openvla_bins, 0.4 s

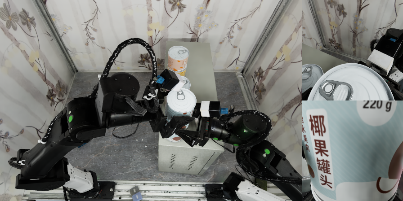R 84 56 540, -96 -27 13, 29 -79 54, 74. L 77 12 479, 90 -10 43, 34 77 -54, 93. Camera 926, -2 -56 -83

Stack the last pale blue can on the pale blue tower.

128 128 128 128 128 128 171 89 139 120 126 123 131 255
